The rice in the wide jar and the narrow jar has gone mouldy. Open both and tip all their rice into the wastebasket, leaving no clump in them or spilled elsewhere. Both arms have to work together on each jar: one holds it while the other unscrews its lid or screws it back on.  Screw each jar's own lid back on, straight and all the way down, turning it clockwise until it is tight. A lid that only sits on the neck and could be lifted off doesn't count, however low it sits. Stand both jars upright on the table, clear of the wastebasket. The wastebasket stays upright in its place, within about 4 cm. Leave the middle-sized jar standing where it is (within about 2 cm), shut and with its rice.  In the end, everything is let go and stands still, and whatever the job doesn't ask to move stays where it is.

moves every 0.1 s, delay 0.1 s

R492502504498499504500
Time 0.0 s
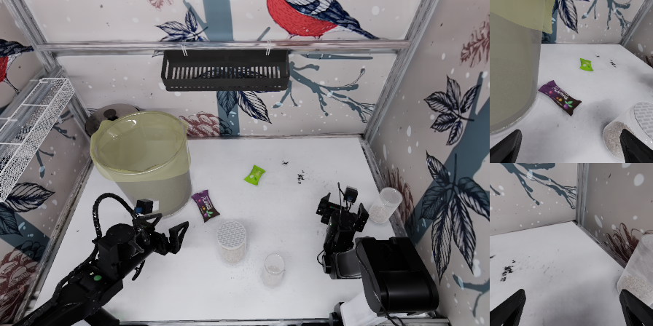C550 R580690375538521590592499461095 L452679348546535582589477460095

R484505509495498507500
R466505514491498514500
R453502517488498520500
R443500507482500524500
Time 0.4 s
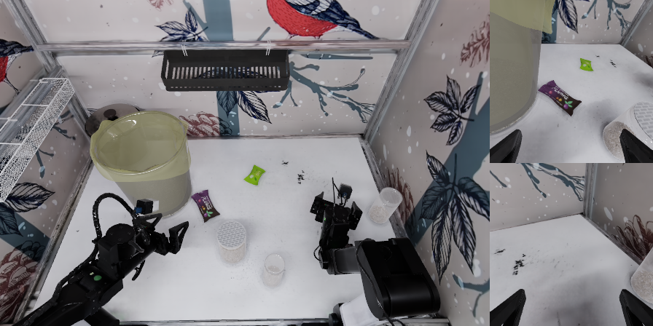C550 R572691378532529590594504465095 L452679348546535582589477460095

R442504494476502524500
R444505476471505522500
R447505464468507520500
R454502453467509517500
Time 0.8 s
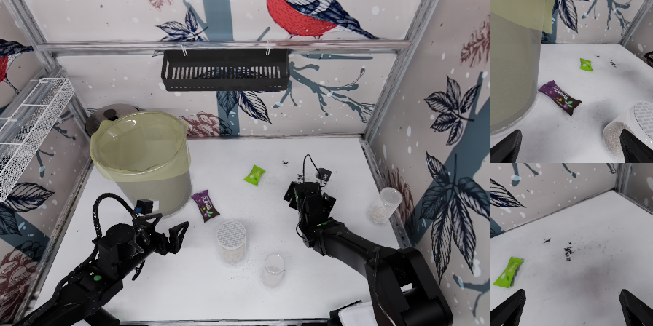C550 R549685381516549585593522469095 L452679348546535582589477460095

R458497447467510515500
R461497445466512514500
R460499446465512514500
R458504446464513513500
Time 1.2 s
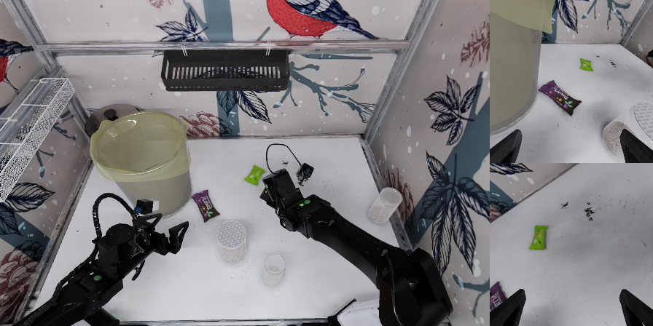C550 R529679370506572569586531460095 L452679348546535582589477460095

R458505443463513513500
R455503444464514512500
R453501445465515512500
R451503449466515511500
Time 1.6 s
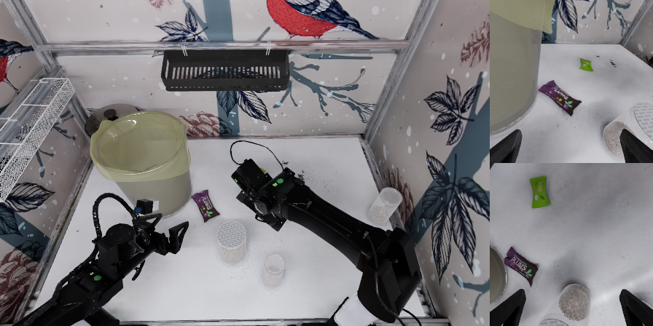C550 R511677358497590543578529444095 L452679348546535582589477460095

R450506452466515510500
R462511460471513506500
R472515466475511502500
R489513475482508499500
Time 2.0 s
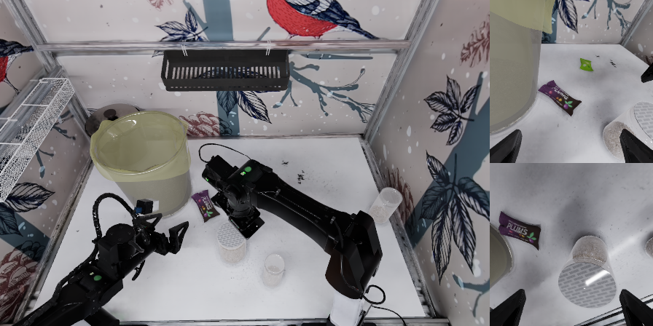C550 R493678348488598517568521429095 L452679348546535582589477460095

R498507483488506497500
R504502488493503497500
R504500492496502497500
R504500493497501497500
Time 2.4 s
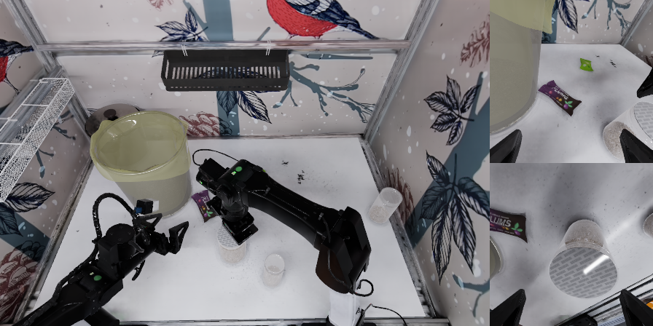C550 R491680344487599508564514424095 L452679348546535582589477460095

R504500494498501497500
R504501495498500497500
R503501497
R502501499
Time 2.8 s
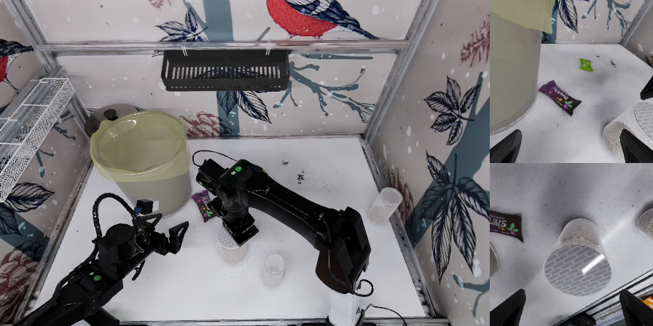C550 R491680343489599506563512423095 L452679348546535582589477460095

hold
hold
hold
hold
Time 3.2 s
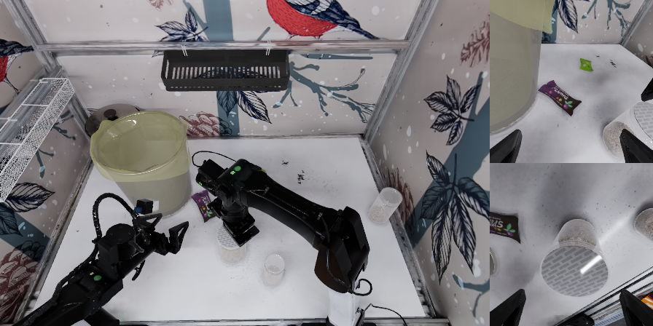C550 R492680343490599505563510423095 L452679348546535582589477460095

R501501500
R502502499
R502506499499500498500
R501510499498500497500
R501515499497500496500
R501518500497500495500
R501518499497500495500
R502518499497500495500
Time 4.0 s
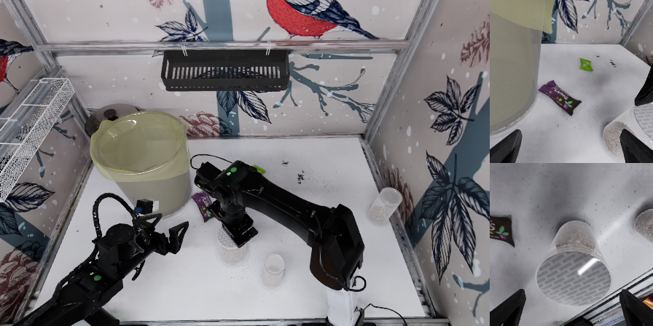C550 R491684343493600502564506423095 L452679348546535582589477460095

R501516500497500496500
R501514501498500496500
R502510501
R502505501
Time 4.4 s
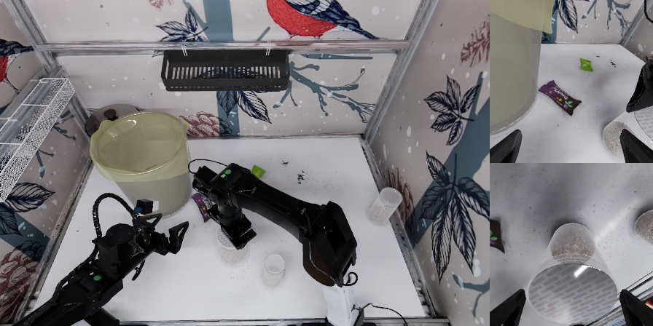C550 R491689343497600499564501423095 L452679348546535582589477460095

R502502501
R502501501
R502501500
R502501501
R502501501
R502501500
R501501500
hold
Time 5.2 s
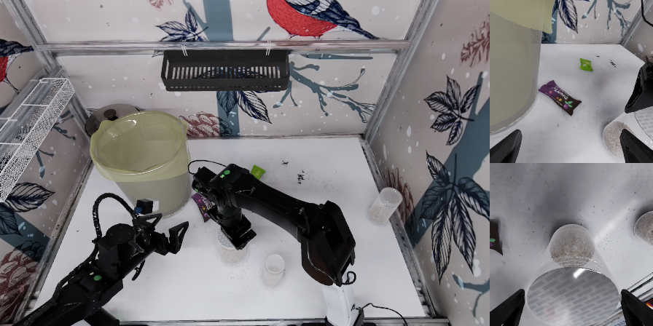C550 R491689343498600499564501423095 L452679348546535582589477460095

hold
hold
R501501499500500500473
R500501500500500500473
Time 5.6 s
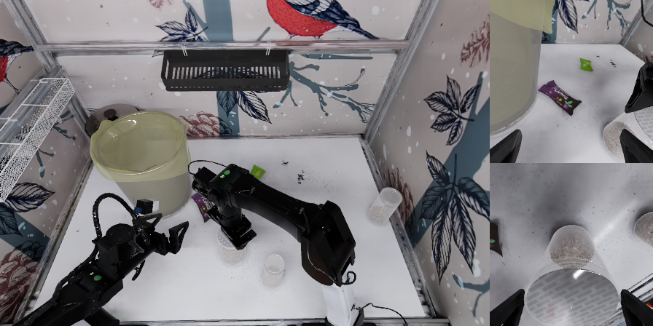C550 R492689343499600499564500423090 L452679348546535582589477460095

R500500500500500501485
R500500500500500501485
R500500500500500500485
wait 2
R500493500501500502490 L510502504504502499500
R500487500502500504490 L520504507507504498500
R510481509503504505490 L536503509512507498500
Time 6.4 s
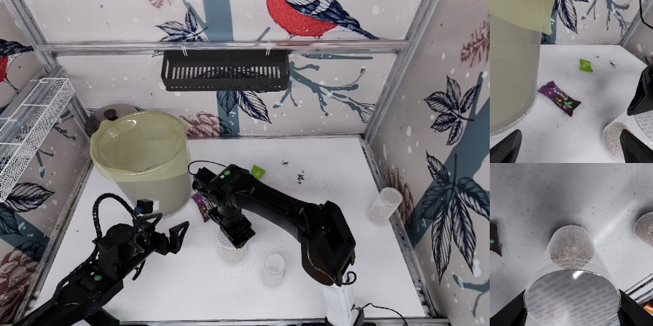C550 R492690343499600499564500423084 L453679349547534582588477459095

R519476518504509506490 L546500511517508497500
R536475533505516505490 L552489511522508496500
R549476545505521505490 L553481511525508494500
R556483549503524504490 L554476513525506493500
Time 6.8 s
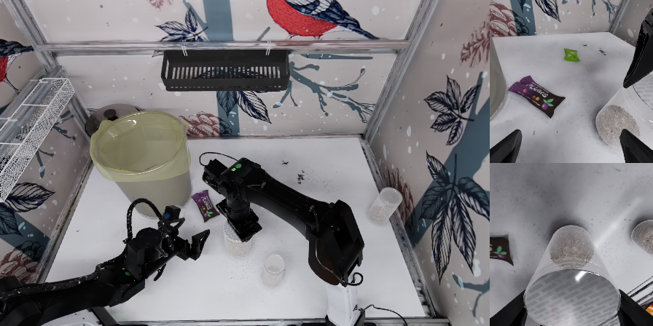C550 R498687349496600502556504417084 L468691350555534576584482448095

R557490549503524502490 L556476516524505494500
R548496540502519502490 L559479518522503494500
R538500534501516501490 L559486517521502495500
R521504522500509500490 L556500513517501498500
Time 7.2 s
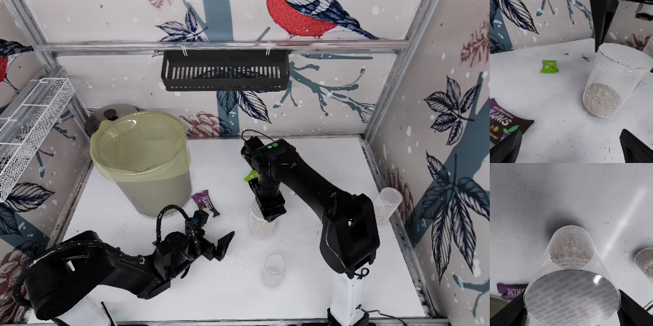C550 R518686364496600504533505406084 L486694353561524575579491439095

R507508513498504500490 L552510511515500500500
R498507508498501500490 L541510508513499500500
R497506507 L532510506511498500500
R497501507 L516502504508498499500
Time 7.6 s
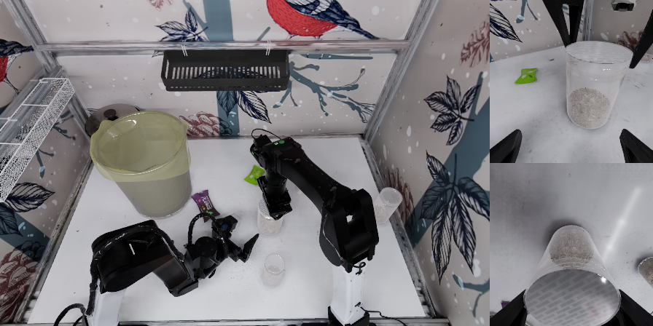C550 R522689367498600501528501404084 L503702355563518575577500436095

R497500507 L507495504506498498500
R497500507 L501492503504498498500
R497500507 L501493502504499498500
R497500507 L501495502503499499500
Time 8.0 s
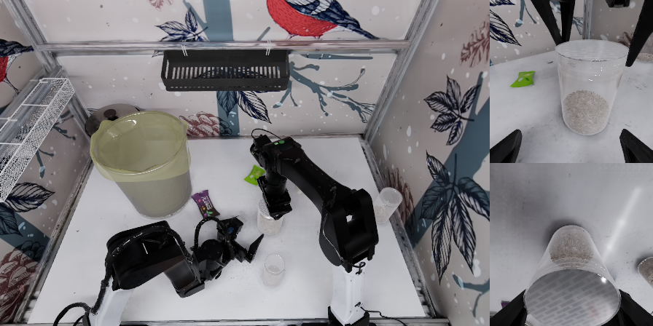C550 R522689367498600501528501404084 L506702356562515577577502437095

R497500507 L502496501
R497500506
R497500505
R497500504 L501503499
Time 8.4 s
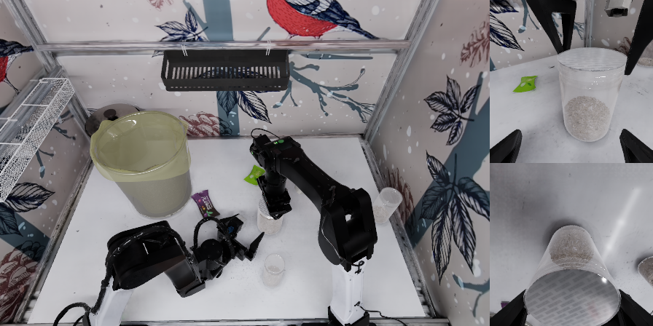C550 R522689367499600500528501404084 L506701356562512578578503437095

R497500503 L500502500
R498500502
R498500502
R498500502
R498500502
R498500502
R499500502
R499500502
R499500502
R499500502
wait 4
R500501501500499500490 L506502504500500499500
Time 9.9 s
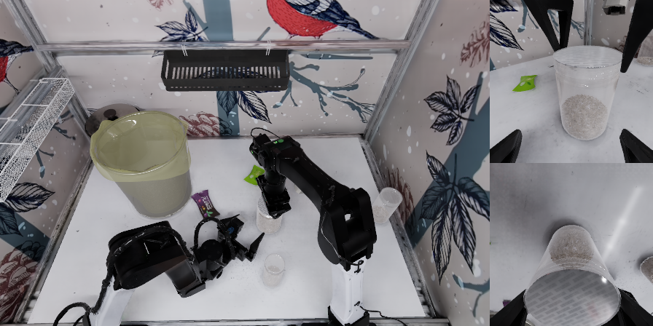C550 R521689368498600501528501404084 L506701356562512578578503437095

L512503508
L522505514501500497500
R500500501500498500490 L527511517501500497500
L526514518501499498500
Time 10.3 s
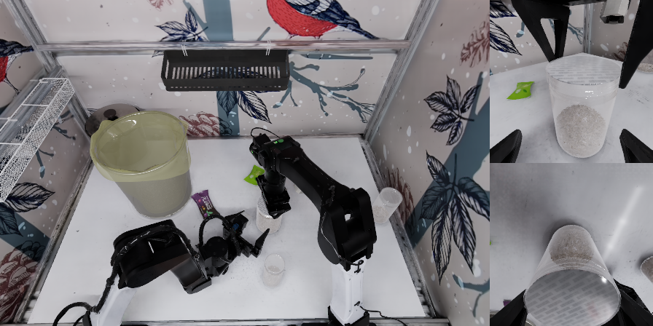C550 R521689368497600501528502404084 L512700360562508578578502437095

L523513517501499498500
L518510513501499498500
L515509510501500498500
L509509506
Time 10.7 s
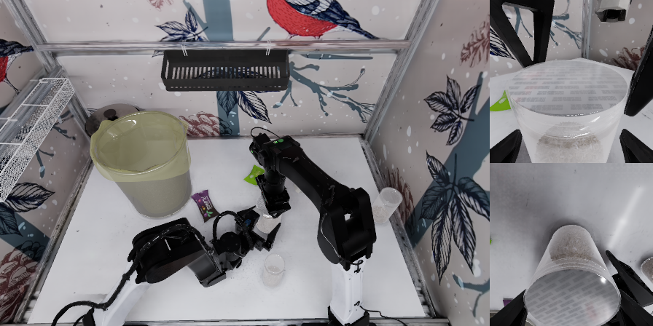C550 R521689368497600501529502404084 L520702365563504578578500437095

L505508504
L502507501
L501507501
L500509500
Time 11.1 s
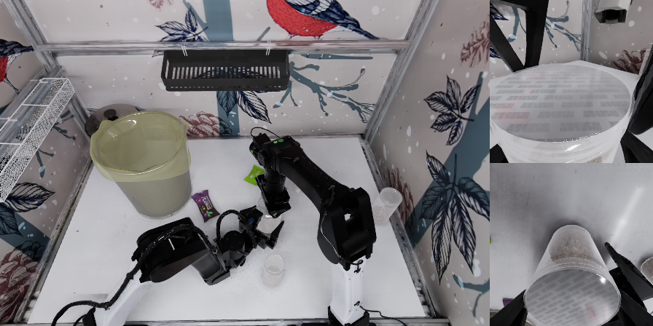C550 R521689368497600501529502404084 L522702366563502578578500437095

L499509500
L499509500
L499510500
L499509500
L500505500
hold
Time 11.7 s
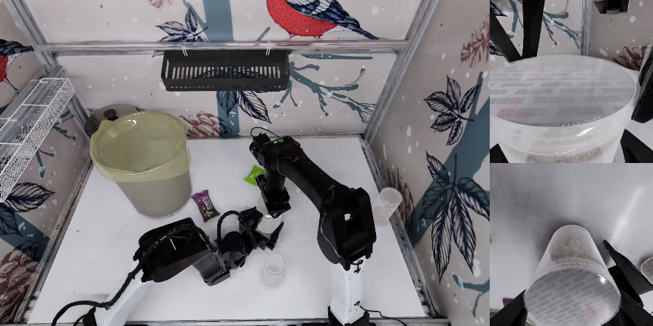C550 R521689368497600501530502404084 L522704366563504578578500437095

hold
hold
L500499500500500499473
L500499500500500499473
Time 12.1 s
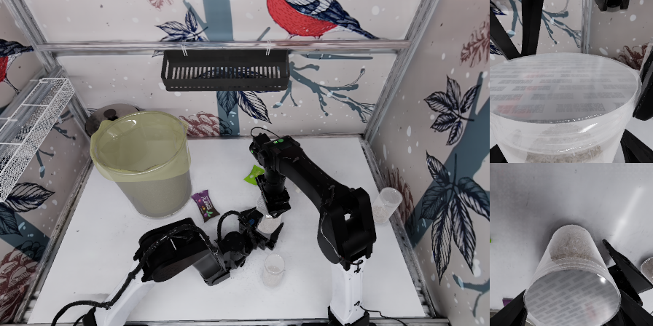C550 R521689368497600501530502404084 L522704367562504579579500438089

L502499498500501499485
L502499498500501499488
L502499498500501499488
L502499498500501499488
L502499498
L502499498
R501501499500482499490 L502499498
R501501499500463498490 L502499498
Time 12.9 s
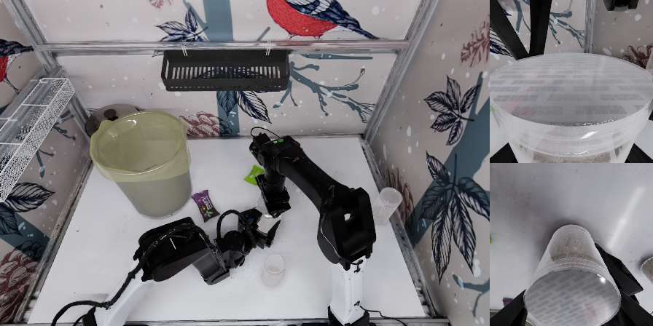C550 R521689368497600501530502405084 L521704368561504579579500439081

R501500499500440498490 L502499498
R501501499501425497490 L502499498
R501501499501417497490 L502499498
R501501499501414497490 L501499499
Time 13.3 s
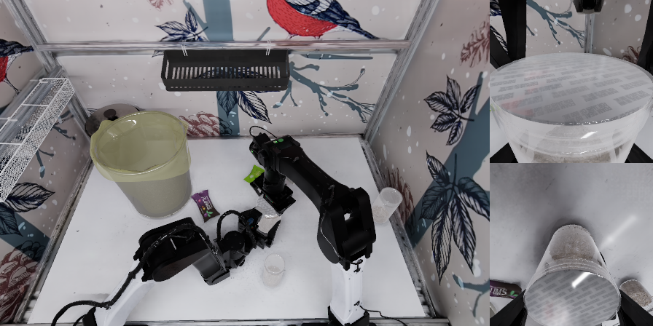C550 R520689368497600500571502430084 L521704368561504579579500439081

R501501498501425497490
R501501498500437498490
R501497498501458499490
R501493498502474499490
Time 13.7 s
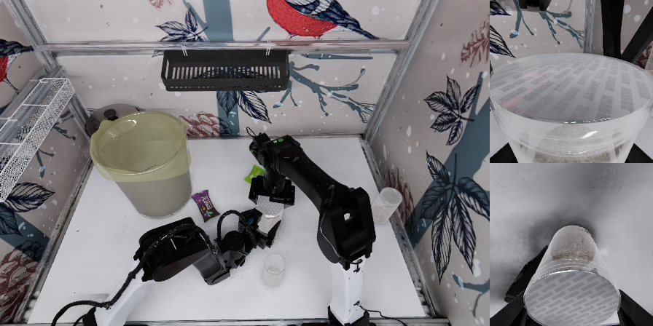C550 R520689369498600500599502490084 L521704367561504579579500439081

R504482496505487501490
R507471495508494503490
R527467487508502503490
R546465479507508503490
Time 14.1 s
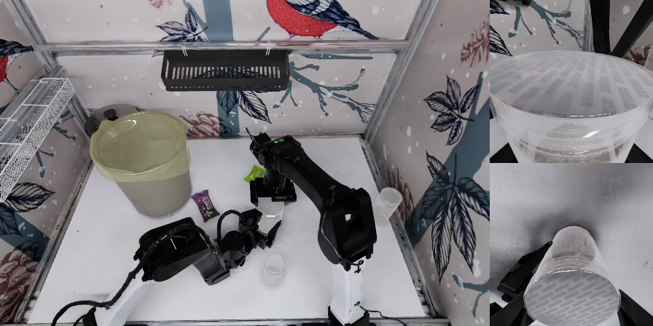C550 R521688368497600502600503504084 L522704367562504578578499438081

R560472470504512501490 L497499502
R561481462501513499490 L495499504
R546490461499510499490 L495499505501497501490
R535495464498508499490 L495500505501497501490
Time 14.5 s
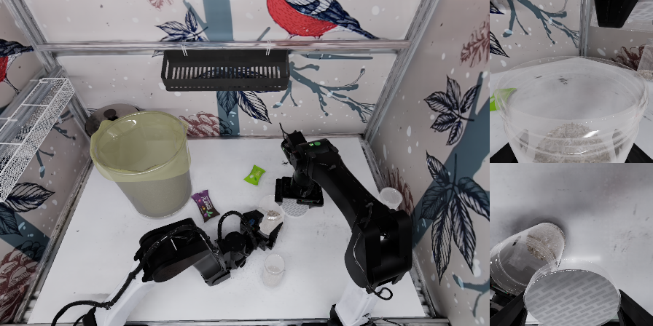C550 R539681362497600508599504489084 L523704366564504577577499436081

R519495475498504500490 L495500504
R508495482 L497500503
R503494487 L497500502
R501494487 L498500501
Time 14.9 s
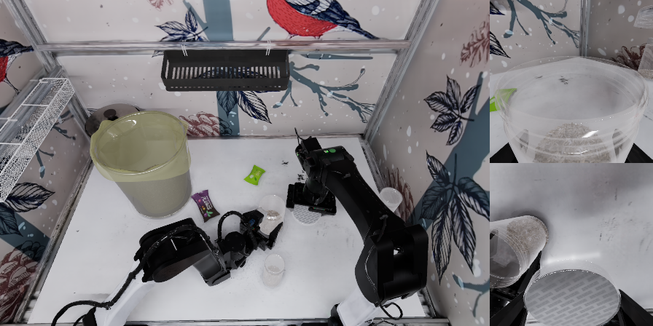C550 R545681358498600507599503484084 L523704366563504577577500437081

R501494487 L498500501
R501494487
R501495488
R500496490
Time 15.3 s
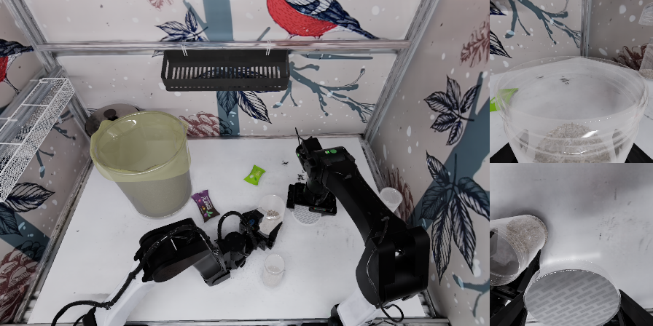C550 R545680357498600508599504484084 L522704366563504578578500437081

R500499493
R500501496
R499501498
hold
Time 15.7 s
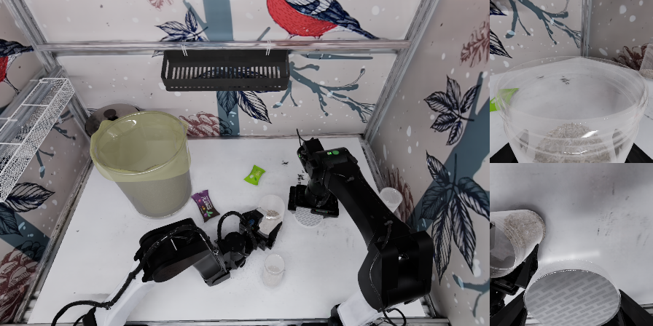C550 R546680355498600507599503484084 L522704366563504578578500437081

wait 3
L501490501501500498490
L501481501502500496490
L501466504502501493490
L501451507501503491490
L498427514498506487490
L496409518494510483490
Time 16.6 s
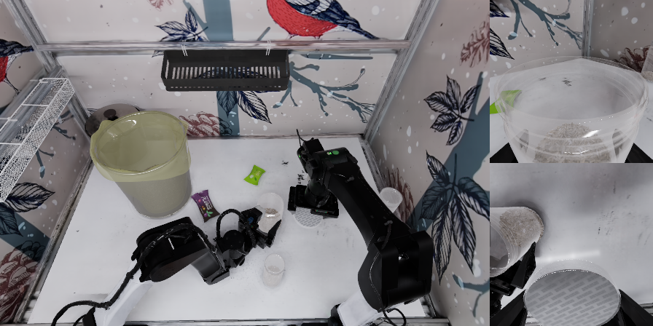C550 R546680355497600506599504485084 L521700368562503578578499438081

L492404517489514482490
L488410513484517483490
L486421509479520486490
L486427507476522489490
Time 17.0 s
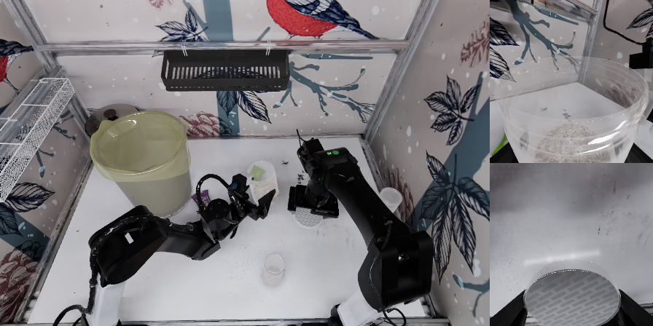C550 R546680355497600506599504485084 L515671376567497574572481434081

L483427504474522490490
L479426499472523491490
L472428490471522492490
L468430483470522494490
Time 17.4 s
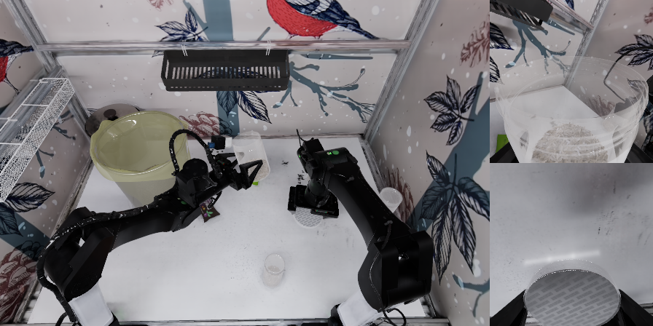C550 R546680355497600506599504485084 L505649383577503564559459431081

L459438477468520496490
L453444474468518497490
L443458476467514498490
L438469477468512499490
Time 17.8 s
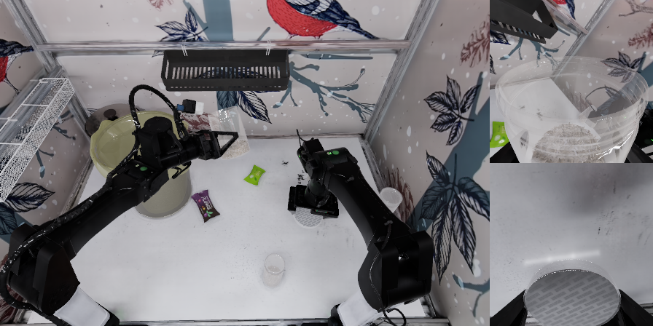C550 R546680355497600506599504485084 L489628384584513553549439438081

L434484484469509500490
L433494489472507500490
L438501492468504495490
L444509495464502490490
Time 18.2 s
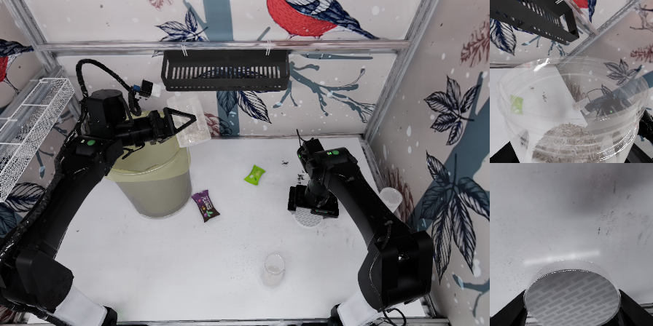C550 R546680355497600506599504485084 L463621387583524550549425455081

L458511493455498482490
L469506489450495476490
L482497484447492472490
L489490483446491469490
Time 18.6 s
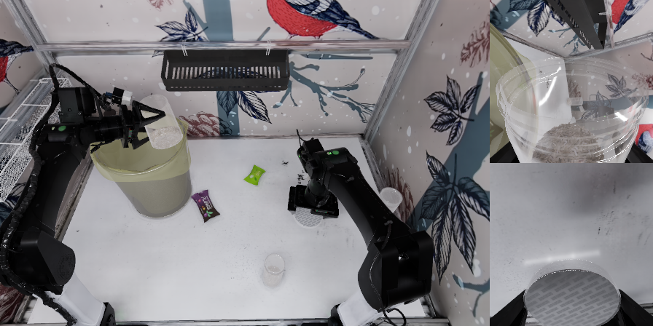C550 R546680355497600506599504485084 L445626391582532548540408494081

L494488484445489468490
L497489486444488467490
L500490487443487466490
L501490487442486466490
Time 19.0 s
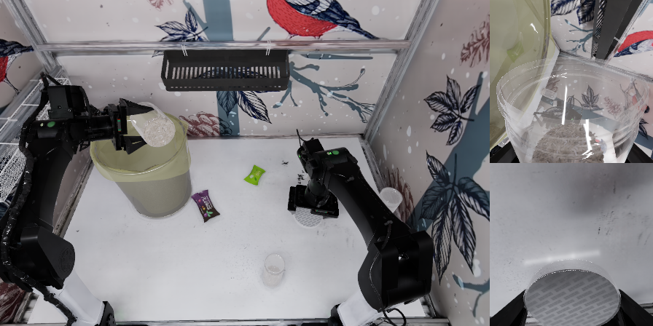C550 R546680355497600506599504485084 L441625390583532546511410543081

L503490488445487468490
L504490489447487469490
L504490490461492477490
L504490490475496484490
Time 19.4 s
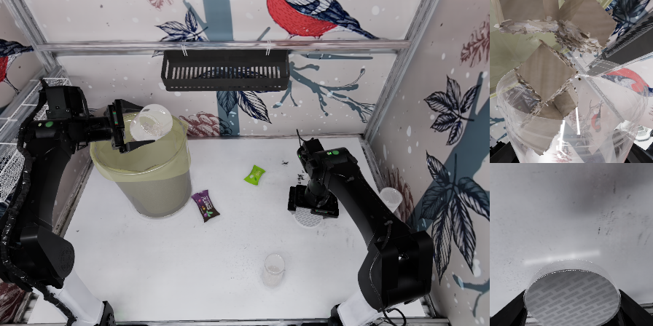C550 R546680355497600506599504485084 L440625390584531545479442578081

L504490491486500490490
L504493491491501493490
L505493491493502494490
L505494491494503495490
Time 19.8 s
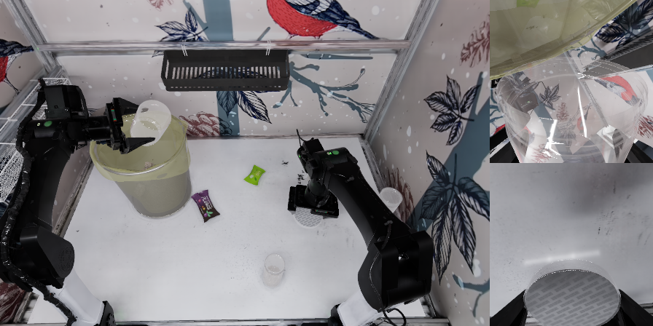C550 R546680355497600506599504485084 L440624390584530545472453584081

L504494491496503496490
L503496494497502498490
L502501497
L500502499
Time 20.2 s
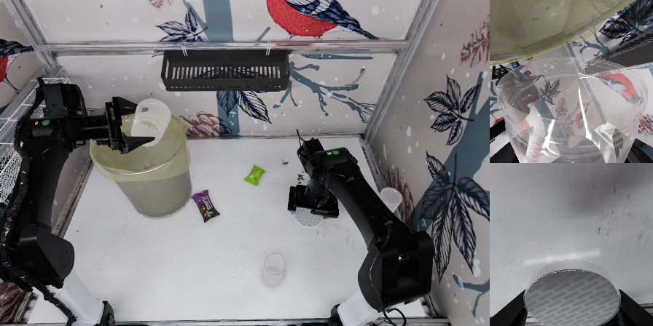C550 R546680355497600506599504485084 L441622388586528542472457586081

L500502500
hold
hold
hold
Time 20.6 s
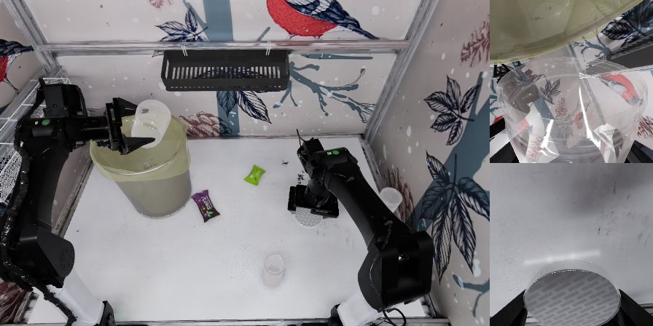C550 R546680355497600506599504485084 L441623387586529541472459587081

hold
L503495502510500504490
L507490503519501508490
L514483504533501513490
L520476503543500518490
L527468501551499520490
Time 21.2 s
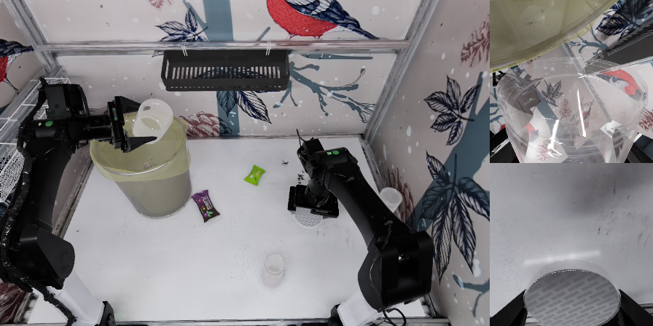C550 R546680355497600506599504485084 L443622389585528544476446581081

L529460502557498521490
L532463503559496520490
L534466505559495520490
L540472504557493518490
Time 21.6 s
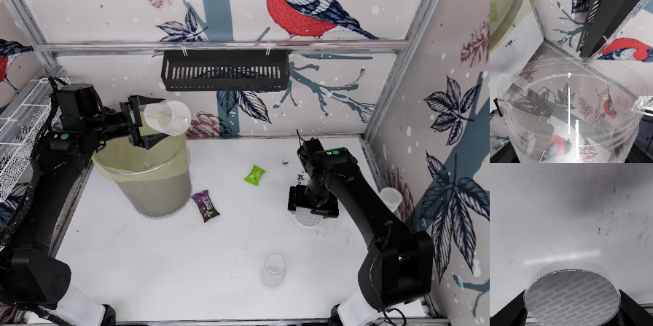C550 R546680355497600506599504485084 L455616387583521551493412548081

L543473502557491516490
L545479500556489514490
L545481500557488512490
L544487501556486510490
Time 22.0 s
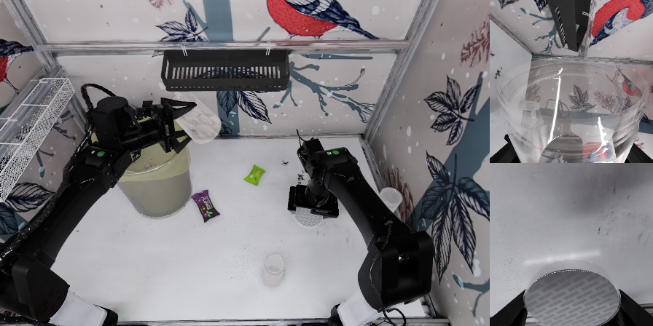C550 R546680355497600506599504485084 L473618386581511557510401505081

L543491502556484509490
L541502503553482507490
L539514503550480507490
L533524498546479506490
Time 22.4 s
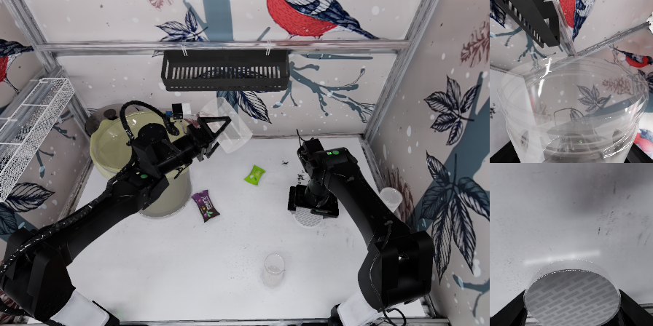C550 R546680355497600506599504485084 L493625384579494561522410463081

L528525493545478505490
L521526486542478506490
L517527482539477506490
L513530479534478509490
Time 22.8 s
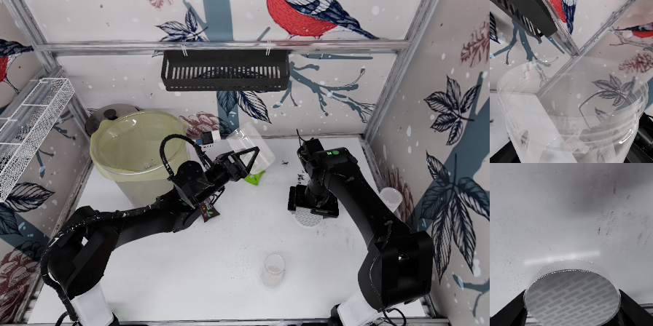C550 R546680355497600506599504485084 L508644381574483565539431439081

L511535479530478511490
L509541481524480515490
L508547484520481518490
L507553487516483521490
